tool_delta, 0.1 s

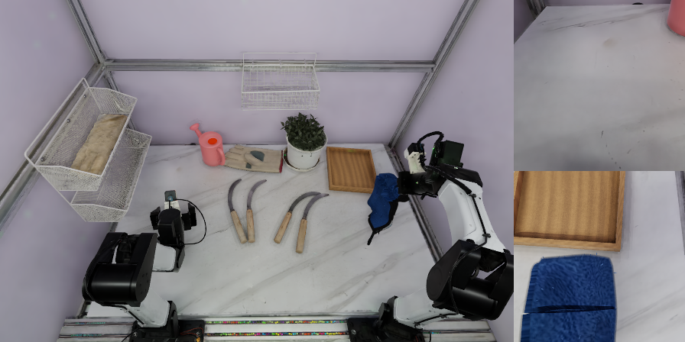R 458 685 507, -3 82 57, 100 4 -1, 9. L -279 810 492, -25 37 89, 97 11 23, 93. Camera 887, 1 78 63, 100 -1 0

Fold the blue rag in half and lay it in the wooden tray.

R578505486495519498491 L500500500
